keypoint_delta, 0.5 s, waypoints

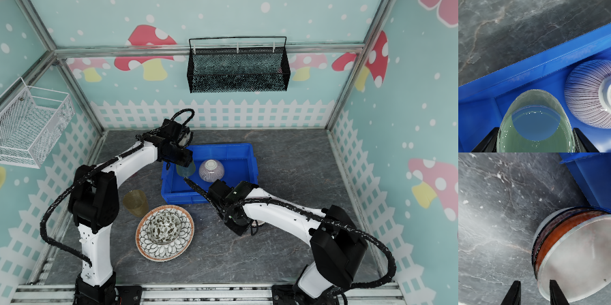R 51 783 339, 13 97 22, 62 -25 75, 28. L -188 779 612, 18 86 47, 93 1 -37, 62. Camera 884, 0 77 64, 100 0 0

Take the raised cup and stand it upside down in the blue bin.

R502507506492500499498499506 L502507501463495522539495492
